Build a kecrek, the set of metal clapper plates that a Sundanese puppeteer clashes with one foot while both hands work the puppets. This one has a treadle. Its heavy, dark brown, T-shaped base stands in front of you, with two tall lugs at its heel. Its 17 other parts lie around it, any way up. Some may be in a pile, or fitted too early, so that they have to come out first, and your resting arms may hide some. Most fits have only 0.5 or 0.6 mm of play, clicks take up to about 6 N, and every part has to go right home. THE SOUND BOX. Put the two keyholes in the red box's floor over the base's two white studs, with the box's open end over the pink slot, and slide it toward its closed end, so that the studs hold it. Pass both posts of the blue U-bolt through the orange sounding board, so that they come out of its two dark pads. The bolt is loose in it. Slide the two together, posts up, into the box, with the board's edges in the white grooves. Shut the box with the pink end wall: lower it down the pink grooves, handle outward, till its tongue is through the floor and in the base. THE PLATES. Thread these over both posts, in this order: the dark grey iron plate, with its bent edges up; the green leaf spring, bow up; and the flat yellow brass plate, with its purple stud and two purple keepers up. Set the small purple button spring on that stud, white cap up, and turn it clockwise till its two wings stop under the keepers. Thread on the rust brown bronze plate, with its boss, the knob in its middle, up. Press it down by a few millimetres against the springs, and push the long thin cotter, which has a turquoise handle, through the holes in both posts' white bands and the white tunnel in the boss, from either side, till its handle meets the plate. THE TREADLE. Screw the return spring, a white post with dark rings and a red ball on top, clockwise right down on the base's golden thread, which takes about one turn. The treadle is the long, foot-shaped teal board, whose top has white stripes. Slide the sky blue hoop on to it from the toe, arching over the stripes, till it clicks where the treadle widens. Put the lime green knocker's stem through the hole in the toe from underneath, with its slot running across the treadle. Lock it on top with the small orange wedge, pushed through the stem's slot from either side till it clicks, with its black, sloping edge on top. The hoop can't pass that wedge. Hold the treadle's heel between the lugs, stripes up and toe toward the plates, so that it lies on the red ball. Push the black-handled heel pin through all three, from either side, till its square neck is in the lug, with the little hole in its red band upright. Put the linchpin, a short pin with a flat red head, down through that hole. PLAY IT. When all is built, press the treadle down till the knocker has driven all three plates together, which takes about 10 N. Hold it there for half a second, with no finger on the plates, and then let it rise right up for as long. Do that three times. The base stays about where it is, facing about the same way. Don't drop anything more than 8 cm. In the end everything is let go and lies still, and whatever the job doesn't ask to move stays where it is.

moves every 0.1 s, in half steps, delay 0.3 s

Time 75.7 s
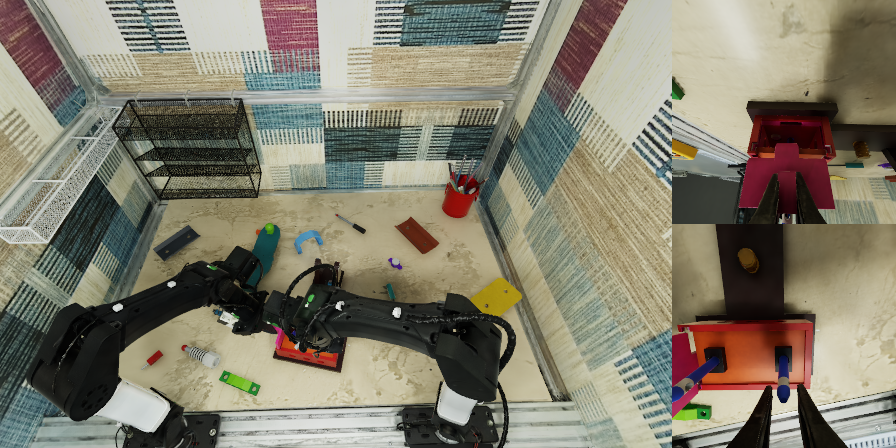C550 R489691322507597522598498478022 L458696329551585491519499598012

L501514506
L501514506
L501514506
L501514506
L501514506
L501514506
L501514506
L501514506
L501514506
L501514506
L501514506
L501514506
L501514506
L499502507
L496488507
L495476509506502499490
L495464512507502498490
L498466512507502498490
L500470513510502498490
L500476513510502498490
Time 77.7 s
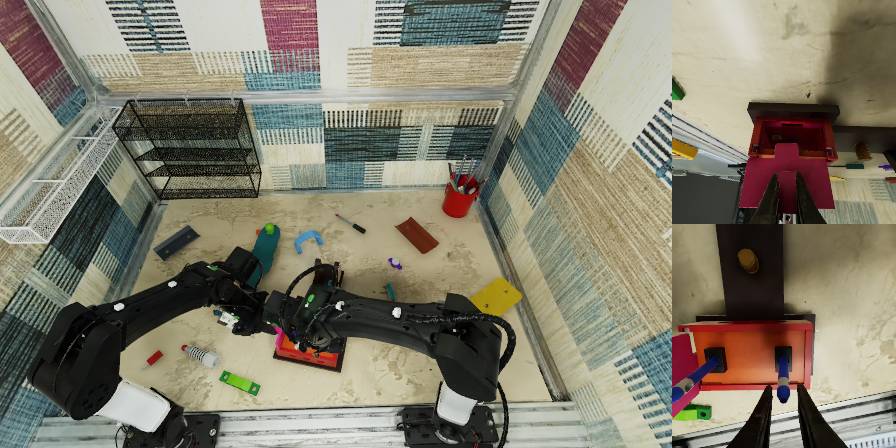C550 R489691323507597522598498478022 L458696329551585490519500598012

L500478513510502498490
L501478514511502496490
L501478514511502496490
L501480514511502496490
